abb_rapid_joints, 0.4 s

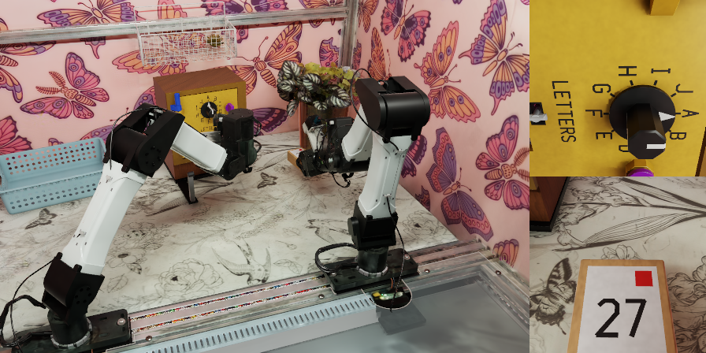R joints -6 83 21 34 -13 -8, 366 -301 96, 88 15 -45, 17 -99 1, 47. L joints -56 132 88 43 -61 -90, 446 -81 197, 99 10 -1, 1 -1 100, 48. Camera -685 148 715, 82 -26 -51, -30 -95 0
T_ROB_R: MoveAbsJ [-5.8,82.8,21.1,33.5,-13.3,-8.2], vmax, fine, tool0;
T_ROB_R: g_MoveTo 47.3;
T_ROB_L: MoveAbsJ [-55.6,132.3,88.5,43.2,-60.9,-89.5], vmax, fine, tool0;
T_ROB_L: g_MoveTo 47.5;

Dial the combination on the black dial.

T_ROB_R: g_MoveTo 4.2;
T_ROB_L: MoveAbsJ [-54.3,131.5,90.5,41.0,-59.5,-90.8], vmax, fine, tool0;
T_ROB_L: g_MoveTo 48.2;
